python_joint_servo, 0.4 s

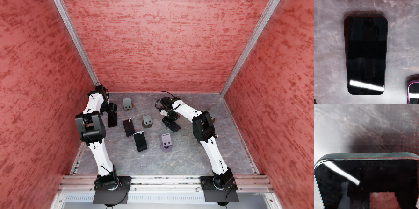R joints 33 139 121 -71 0 -9, 396 -52 34, 0 -2 -100, 67 -74 2, 71. L joints 13 120 104 -63 0 0, 437 406 111, 19 4 -98, 23 -97 0, 94. Camera -118 59 877, 64 -1 -77, 0 -100 1
right.servo_j([0.577, 2.433, 2.104, -1.244, 0.003, -0.156])
right.gripper.move(0.071)
left.servo_j([0.235, 2.092, 1.813, -1.097, 0.005, -0.004])
left.gripper.move(0.094)

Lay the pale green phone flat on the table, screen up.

right.servo_j([0.572, 2.440, 2.066, -1.209, -0.014, -0.171])
right.gripper.move(0.058)
left.gripper.move(0.095)
